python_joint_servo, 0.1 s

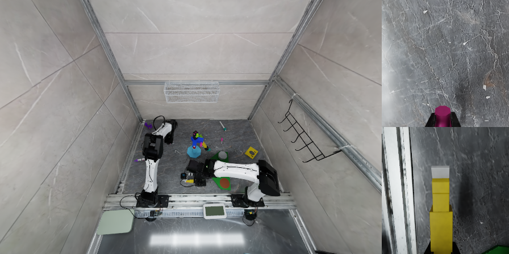R joints 71 96 69 -51 -4 -19, 100 24 104, 0 22 -98, 100 1 0, 17. L joints -12 130 105 -67 -14 -101, 431 256 44, 1 24 -97, 100 -2 0, 13. Camera -122 65 910, 65 -1 -76, -1 -100 0
right.servo_j([1.241, 1.668, 1.201, -0.893, -0.075, -0.335])
right.gripper.move(0.017)
left.servo_j([-0.205, 2.273, 1.836, -1.173, -0.251, -1.755])
left.gripper.move(0.013)

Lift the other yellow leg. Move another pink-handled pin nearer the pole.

right.servo_j([1.248, 1.606, 1.191, -0.934, -0.068, -0.307])
right.gripper.move(0.000)
left.servo_j([-0.225, 2.267, 1.830, -1.177, -0.251, -1.793])
left.gripper.move(0.000)
